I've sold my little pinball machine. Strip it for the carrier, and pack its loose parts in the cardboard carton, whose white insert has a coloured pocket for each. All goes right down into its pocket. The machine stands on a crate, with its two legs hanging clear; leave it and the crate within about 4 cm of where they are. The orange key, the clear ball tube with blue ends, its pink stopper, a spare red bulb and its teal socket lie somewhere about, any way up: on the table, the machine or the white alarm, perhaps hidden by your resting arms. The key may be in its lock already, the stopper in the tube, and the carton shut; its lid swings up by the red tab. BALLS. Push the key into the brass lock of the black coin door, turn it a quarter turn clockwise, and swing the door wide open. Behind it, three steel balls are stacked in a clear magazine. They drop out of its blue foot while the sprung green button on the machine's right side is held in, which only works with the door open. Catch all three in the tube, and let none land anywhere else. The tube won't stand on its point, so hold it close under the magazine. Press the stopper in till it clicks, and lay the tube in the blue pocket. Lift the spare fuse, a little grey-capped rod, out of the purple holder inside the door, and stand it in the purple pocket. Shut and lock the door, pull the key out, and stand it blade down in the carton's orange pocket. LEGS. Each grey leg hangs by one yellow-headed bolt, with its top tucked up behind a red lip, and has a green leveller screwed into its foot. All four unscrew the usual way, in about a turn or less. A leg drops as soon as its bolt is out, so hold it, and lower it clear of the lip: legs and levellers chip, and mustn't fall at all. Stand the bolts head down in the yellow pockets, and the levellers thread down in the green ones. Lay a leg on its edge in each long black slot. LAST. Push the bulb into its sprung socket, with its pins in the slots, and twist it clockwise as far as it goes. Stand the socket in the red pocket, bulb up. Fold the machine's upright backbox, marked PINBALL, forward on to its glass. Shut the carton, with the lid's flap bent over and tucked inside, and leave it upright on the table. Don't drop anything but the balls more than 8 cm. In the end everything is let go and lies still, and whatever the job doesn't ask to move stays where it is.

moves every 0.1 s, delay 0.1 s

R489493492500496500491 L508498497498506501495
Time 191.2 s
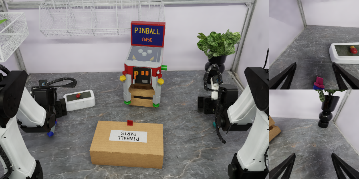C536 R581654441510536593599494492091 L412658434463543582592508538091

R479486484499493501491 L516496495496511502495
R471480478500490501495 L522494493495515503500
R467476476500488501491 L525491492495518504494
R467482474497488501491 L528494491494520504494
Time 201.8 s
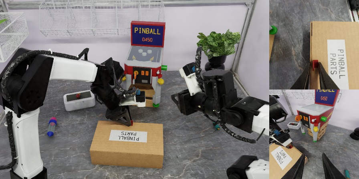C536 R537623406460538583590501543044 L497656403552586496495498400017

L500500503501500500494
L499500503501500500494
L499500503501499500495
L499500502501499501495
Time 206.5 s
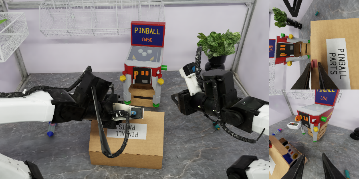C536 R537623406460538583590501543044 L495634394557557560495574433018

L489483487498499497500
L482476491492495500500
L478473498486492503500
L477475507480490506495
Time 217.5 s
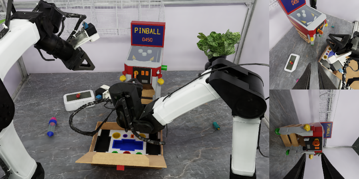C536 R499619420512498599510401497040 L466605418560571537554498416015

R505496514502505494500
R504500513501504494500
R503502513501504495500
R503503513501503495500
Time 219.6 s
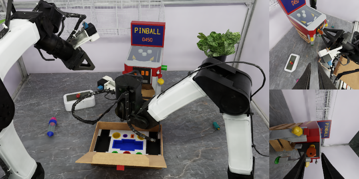C536 R501618429518494598510401492040 L466605418560571537554498416015

R499502508
R499502509
R499503509
R499503506
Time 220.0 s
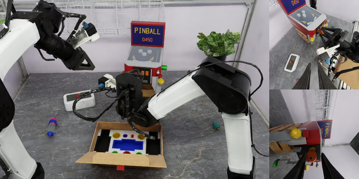C536 R502618432518494598511401492040 L466605418560571537554498416015

R498503503
R497503501
R497503500
R498503500
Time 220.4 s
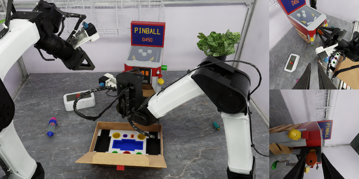C536 R502618433518494598511401492040 L466605418560571537554498416015

R498503500
R498502500
hold
hold
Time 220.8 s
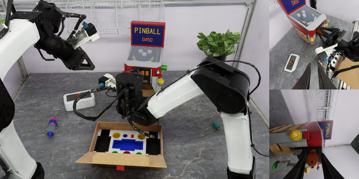C536 R502619433518494598512401492040 L466605418560571537554498416015

hold
hold
R500500500500499500474
R500500500500499500474
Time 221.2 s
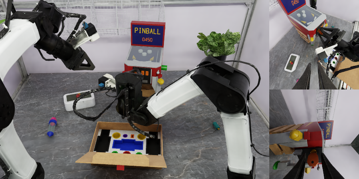C536 R501619433518494598512401492028 L466605418559571537554498416015

R500500499500500500486
R500500499500500500491
R501500499500500500491
R501500500500500500491
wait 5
R501500500
R501500501504500521490
R501500500508500543490
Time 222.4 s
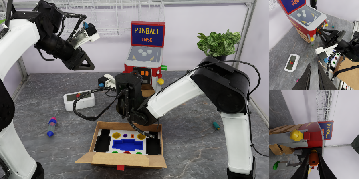C536 R501619433517495598513401492023 L466605418559571537554498416015

R501500500511500561490
R500500501513499571490
R501500501513499576490
R500500500514499578490
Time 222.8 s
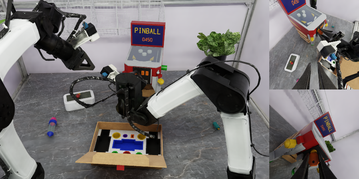C536 R502618433520496598561422484023 L466605418559571537554498416015

R500500500514499580490
R500500501514499580490
R500501501510499558490
R500501500506499536490
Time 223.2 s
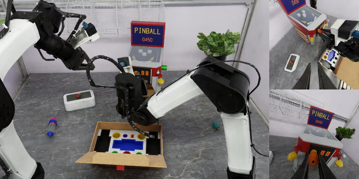C536 R503618433523500597596486478023 L466605418559571537554498416015

R500501500503499518490
R500501501502499509490
R500501501501499504490
hold
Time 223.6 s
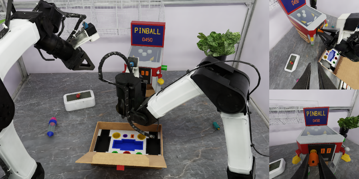C536 R503618433523501597597509477023 L466605418559571537554498416015

R502500500500498497514
R504500500499496493509
R505500496499488492506
R506495492500482494500
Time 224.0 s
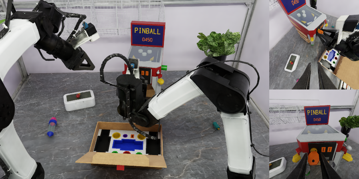C536 R503621433519501598598507481033 L466605418559571537554498416015

R506488489502477498500
R503483489503475500500
R500485489503474501500
R499487489503473500500
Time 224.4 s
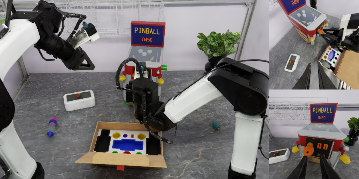C536 R506621430498503600600503502033 L466605418559571537554498416015

R499488488504472500500
R499488488504471500500
R499487487504471500500
R498487486503470499500
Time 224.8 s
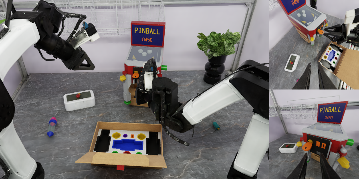C536 R508621427472504596596505528033 L466605418559571537554498416015

R498489486502469498500
R498493485501469496500
R499498484499469494500
R500501482498468493500
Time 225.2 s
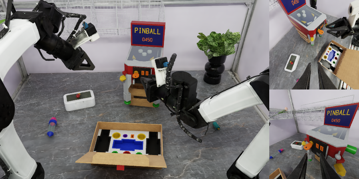C536 R511618426445503584584506554033 L466605418559571537554499416015

R503502481498468492500
R505504481497468491500
R505503481498468490500
R506500482498467490500
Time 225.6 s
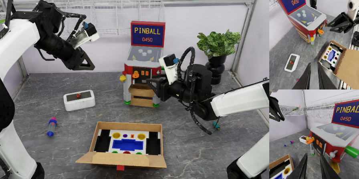C536 R515619424428510569569506572033 L466605418559571537554499416015

R507494485500467491500
R508492486501467492500
R507497487500468492500
R506504488499471492500
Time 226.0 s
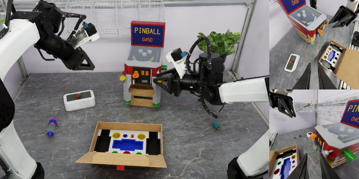C536 R519617423413516547548503588033 L466605418559571537554499416015

R505506489499475493500
R503505488499482495500
R503504490500485496500
R504503492500486496500
